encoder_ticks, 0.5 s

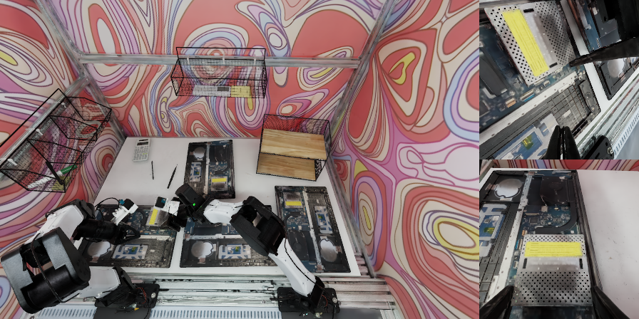R joints 56 132 88 6 -28 -20, 267 227 44, 2 83 -55, 100 -2 1, 77. L joints 36 80 44 -71 36 63, 179 309 79, 16 -61 -77, -40 -76 52, 0. Camera -85 -71 846, 64 1 -77, 2 -100 1
2682,3554,3052,2111,1731,1821,77,2455,2953,2547,1239,2458,2767,0

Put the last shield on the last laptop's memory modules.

2686,3557,3049,2106,1723,1815,67,2456,2953,2546,1239,2458,2767,0
